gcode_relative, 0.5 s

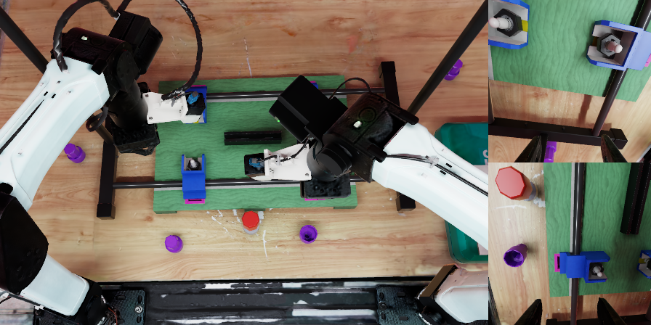R 206 -87 150, 10 10 -99, 99 3 11, 50. L 289 198 125, -4 1 -100, -98 -21 3, 49. Camera -7 3 846, 32 3 -95, -1 -100 -3

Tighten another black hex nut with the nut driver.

T1 G91 G1 X-32.3 Y79.9 Z-0.8 A-3.7 B1.9 C42.2 S49.5
T2 G91 G1 X-0.2 Y-1.2 Z0.0 A0.1 B-0.2 C-0.3 S49.9
